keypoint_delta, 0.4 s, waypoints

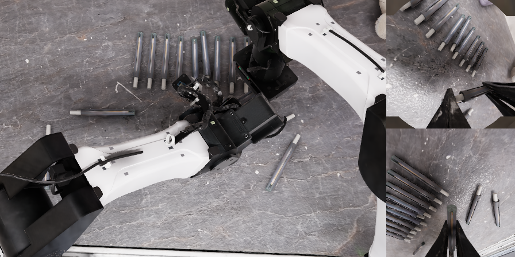R 127 760 349, 2 100 1, 58 0 -82, 13. L 61 777 297, 8 82 57, 73 -44 52, 0. Camera 838, 0 94 33, 100 0 0

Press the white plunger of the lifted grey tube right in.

R504500509503500486491500509 L421486491506511483500506490
